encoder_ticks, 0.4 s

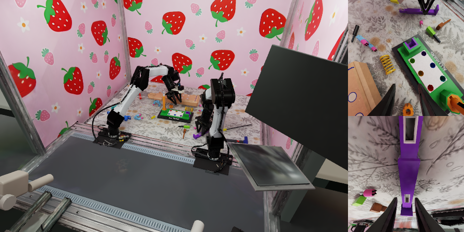R joints 23 86 43 -53 -13 56, 165 -196 23, -19 17 -97, -57 -82 -3, 37. L joints -25 143 130 -81 40 97, 379 16 78, -32 -56 -77, -87 50 0, 45. Camera -871 -350 872, 78 25 -58, 30 -95 0
2310,3026,2535,1442,1904,2684,37,1768,3676,3528,1121,2497,3155,45

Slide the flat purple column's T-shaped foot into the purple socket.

2323,3045,2526,1455,1907,2699,36,1768,3676,3528,1121,2497,3155,45
